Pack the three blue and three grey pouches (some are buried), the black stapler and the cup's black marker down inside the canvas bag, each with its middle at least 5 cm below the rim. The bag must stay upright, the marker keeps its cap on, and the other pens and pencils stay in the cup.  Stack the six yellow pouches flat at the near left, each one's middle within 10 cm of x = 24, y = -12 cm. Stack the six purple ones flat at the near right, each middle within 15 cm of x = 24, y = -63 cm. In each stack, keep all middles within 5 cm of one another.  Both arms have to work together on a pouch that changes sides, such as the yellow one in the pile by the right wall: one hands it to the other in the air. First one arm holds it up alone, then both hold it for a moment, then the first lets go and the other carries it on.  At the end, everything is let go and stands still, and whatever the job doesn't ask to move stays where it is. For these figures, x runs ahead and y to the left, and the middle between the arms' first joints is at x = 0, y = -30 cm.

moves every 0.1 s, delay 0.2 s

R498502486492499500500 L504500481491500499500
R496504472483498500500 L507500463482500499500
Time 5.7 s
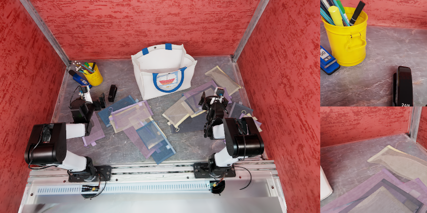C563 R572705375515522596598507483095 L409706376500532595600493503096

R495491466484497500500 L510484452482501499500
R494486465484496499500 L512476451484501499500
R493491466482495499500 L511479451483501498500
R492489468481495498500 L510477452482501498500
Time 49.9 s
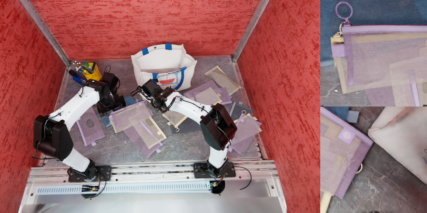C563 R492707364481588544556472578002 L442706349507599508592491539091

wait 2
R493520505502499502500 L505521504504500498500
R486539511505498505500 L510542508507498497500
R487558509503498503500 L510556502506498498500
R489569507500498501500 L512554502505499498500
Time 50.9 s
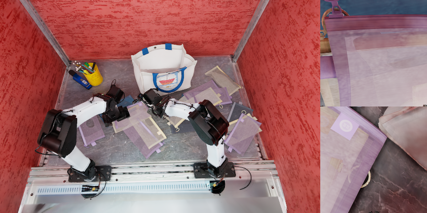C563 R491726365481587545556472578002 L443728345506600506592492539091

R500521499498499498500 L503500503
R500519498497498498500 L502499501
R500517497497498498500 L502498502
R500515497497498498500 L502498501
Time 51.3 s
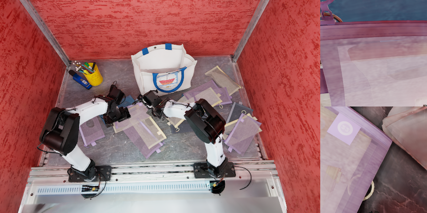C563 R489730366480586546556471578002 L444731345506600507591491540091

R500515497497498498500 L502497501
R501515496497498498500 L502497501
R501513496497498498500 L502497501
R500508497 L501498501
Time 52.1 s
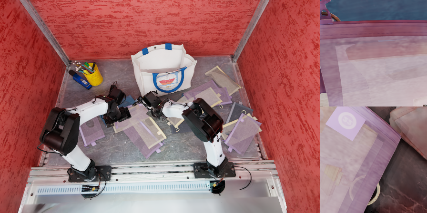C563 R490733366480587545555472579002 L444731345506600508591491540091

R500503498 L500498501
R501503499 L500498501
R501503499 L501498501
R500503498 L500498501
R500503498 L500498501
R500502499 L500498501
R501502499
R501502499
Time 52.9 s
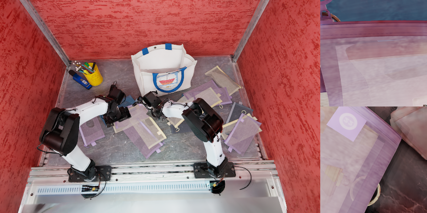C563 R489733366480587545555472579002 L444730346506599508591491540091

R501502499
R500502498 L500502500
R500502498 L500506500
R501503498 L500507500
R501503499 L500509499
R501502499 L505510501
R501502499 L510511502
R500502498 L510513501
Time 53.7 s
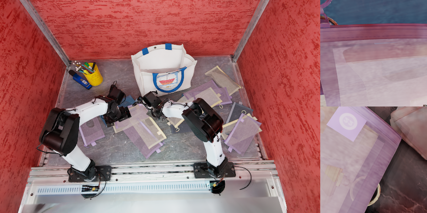C563 R489733366480587545555472579002 L444730346507599509591490540091

R500503498 L511513503
R500503498 L511510506
R501503499 L513510506
R501502499 L513509506
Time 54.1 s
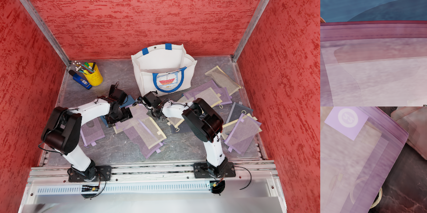C563 R489733366480587545555472579002 L446732346505599509591492540091

R501502499 L514508505499500497500
R501503499 L515507506499500496500
R500503498 L517507507499500495500
R500502498 L517507507499500495500
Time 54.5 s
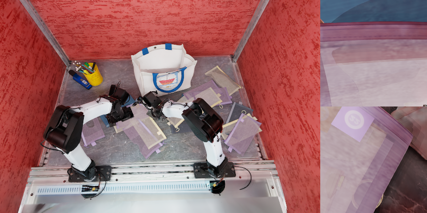C563 R489733366480587545555472579002 L447732347503600509591493540091

R501503498 L517506506500500494500
R501503499 L517506506500501494500
R501502499 L517506506500501494500
R501503498 L500500500500500500500
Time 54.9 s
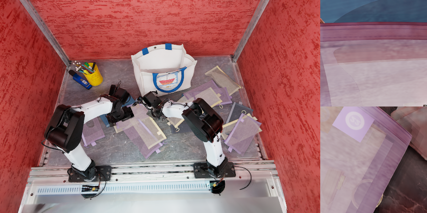C563 R489733366480587545555472579002 L447732347503600508591494541091

R501502499
R501502499
R501502499
R500503498
R500503498
R500502498
R501502499
R501502499
R501503499
R500502498
R500502498
R501503498 L504498503501500499500
R501503499 L507495507502500499500
R501502499 L509487510511500497500
R501502499 L511480514520500496500
R501502498 L511469513529496489486
R501502498 L510459513534492483486
R500503498 L510454513532492477479
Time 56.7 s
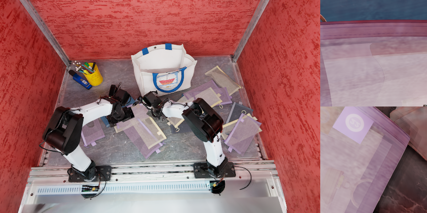C563 R490733366480587545555471579002 L448729346503598518591490539086

R500502497 L513453513529495473486
R500502497499500499505 L514457509524503471480
R500503497499500499505 L516460505521510470486
R499502497 L516467504513511470480
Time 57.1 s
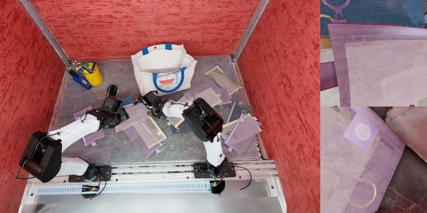C563 R490733367481587546555471578001 L448719346518588543585464539063

R499502497 L512475500507510473487
R500503496 L512480499497509480477
R500503496 L513481498490510487483
R500502496 L514477503489509490467
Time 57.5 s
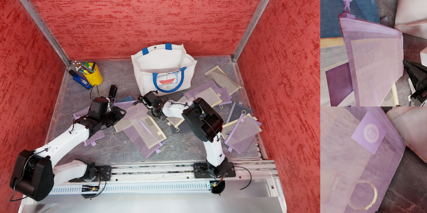C563 R490733367481587546555471578002 L451709347545573551570435530033

R500503496 L511476508489506492475
R500503496 L507483506493504495492
R500502496 L501500499493501502500
R500503496 L501500499496501502500
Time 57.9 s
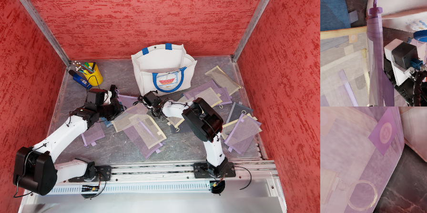C563 R490733367481587546555471578002 L456700351557569545565429528001

R500503496 L501500499497501502500
R500503496
R500503496 L499502500
R500502496 L499502500
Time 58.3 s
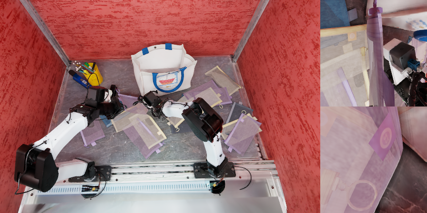C563 R490733367481587546555471578002 L457698351557571542565430529001

R500503496 L499502500
R500503496 L499502500
R500503496 L499503500
R500503496 L499503499
R500503496 L498503499
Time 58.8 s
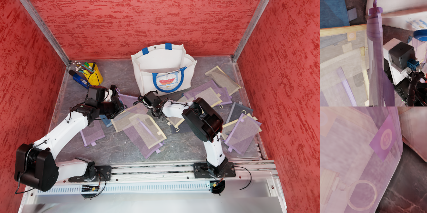C563 R490733367481587546555471578002 L457698352557571542565431530001

R500503496 L498503499
R500502496 L498503499
R500503496 L499503499
R500503496 L498503499
R500503496 L498503499
R500503496 L498503499
R500503496 L499503499
R500503496 L499503498
R500503496 L499503499
R500503496 L499503498
R500503496 L499502498
R500503496 L499502498
R500502496 L499502498
R500502496 L499502498
R500503496 L499502498
R500503496 L499502498
R500502496 L500502499
R506497493498499499500 L497503496
R512492490497499498500 L494504494498500500499
R518481488496499497500 L492498491497500501499
R524469485495499497500 L492492489496499501499
R524453487497500499500 L495481486497499501499
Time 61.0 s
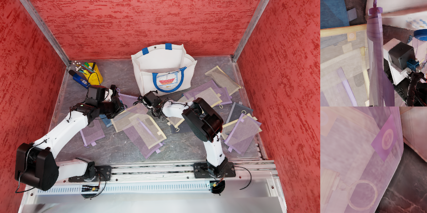C563 R490733366481587545554472579002 L457698352557571541566431529001

R521437495501502503500 L499470485498498501499
R513429494503506515540 L507466485501499498499
R507427490503510525540 L515463487504499496499
R508425481502514534540 L525467483507504486499
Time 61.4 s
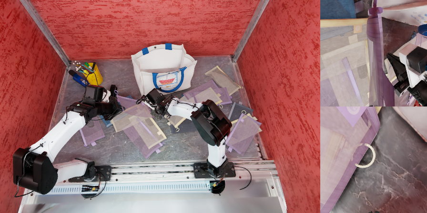C563 R497722361480590538554477581021 L455695346554576536568435535001

R510425475500517539538 L530470481509507476499
R509424475500517543529 L530471484513508466499
R506422478501517546511 L532469487516510460499
R503423482502515548500 L528460497521510458499
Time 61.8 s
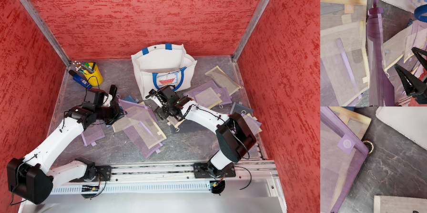C563 R501707354462584540567495574074 L459694339561571534563430533001

R502424485503513548500 L522450505525509459499
R500424489503511549500 L511445508526507463499
R500421491504509550500 L504443507526506466499
R499420495504506551500 L494443508526502472499
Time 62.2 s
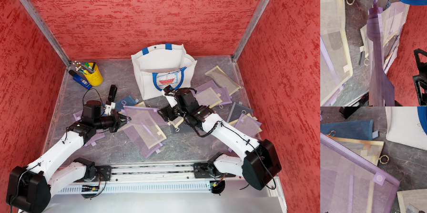C563 R504688346435560546572530562080 L464696334583544535536411527001

R500418497505504552500 L487445509526500477499
R502425502502501551500 L484449511524498483499
R505430503500498550500 L484454511522497487499
R509450506494495545500 L492462505518500492499
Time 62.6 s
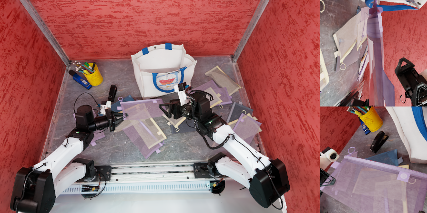C563 R505676345420534550559558555080 L460691338587525543517404520001

R511467506489492541500 L498471500515502495499
R514490502483491536500 L502475497513504497499
R516502496479491532500 L503477497512503497499
R515503488480492528500 L502477497512503497499
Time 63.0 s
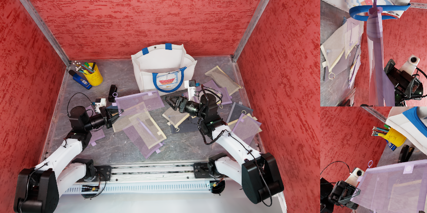C563 R509673350412510547532585541080 L456687340586517548511402514001

R515500485482493526500 L502478498512503497499
R511494483486495524500 L502478498512503497499
R510491484488497521500 L502478498512503498499
R507485489494500517500 L502480498510502498499
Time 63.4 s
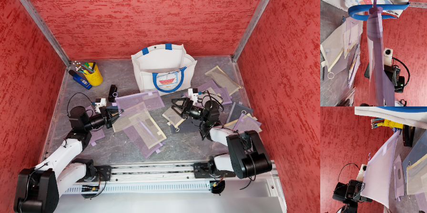C563 R514688348409504540506600504080 L456686340586515548510401513001

R507481496499504513500 L501483499509501498499
R490480509503506509500 L500487500507501499499
R474480520505507505500 L500492501505500499499
R458478527507506503500 L500496501
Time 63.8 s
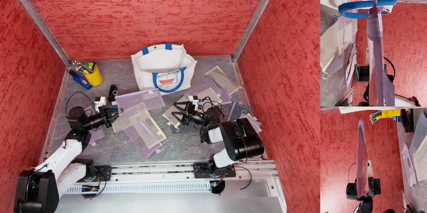C563 R515691345408500539495599489080 L457682340588511547509401506001

R452475534508507503500
R460477532508508503488
R468481528507508503488
R480481521507507503473 L500502500
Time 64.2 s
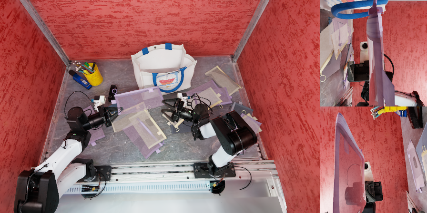C563 R500690349406499535495599489077 L457680340588509547508400503001

R486478516508506503480 L500502500
R494477512508506503460 L500502500
R498480509507505503460
R501483507506505503465 L500498501
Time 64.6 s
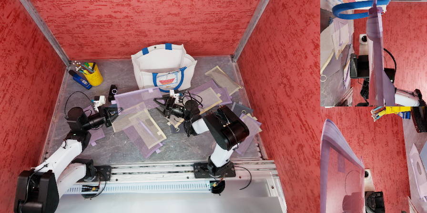C563 R491689354407499536495599490042 L457681340587509548508400504001

R502487505505505502486 L500493501503501500499
R502490505503505501500 L501491501504501500499
R502490505503505501500 L501492500504502500499
R502490505503504501500 L502491500504502500499
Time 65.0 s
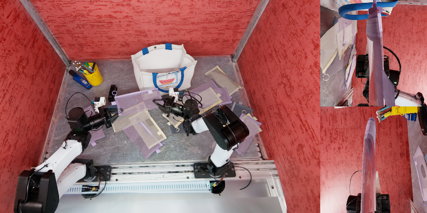C563 R491687354407496537493600493002 L456683340587511548509401508001

R502491505503504501499 L501492501504501500499
R502492505503504501499 L501493501503501500499
R502495504502503501499 L501495500
R502497504 L501497500
